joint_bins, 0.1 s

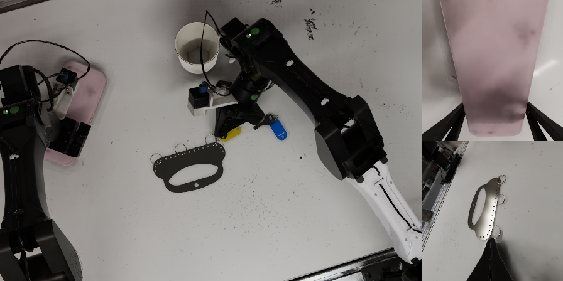R joints 21 159 138 -90 -49 -79, 371 -21 20, -50 62 -60, 84 19 -51, 1. L joints 0 132 105 -57 5 37, 463 286 29, 8 -8 -99, -61 -79 1, 92. Camera 189 55 1197, 14 -4 -99, -29 -96 0

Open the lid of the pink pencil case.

128 128 128 128 128 128 0 128 128 128 128 128 128 255
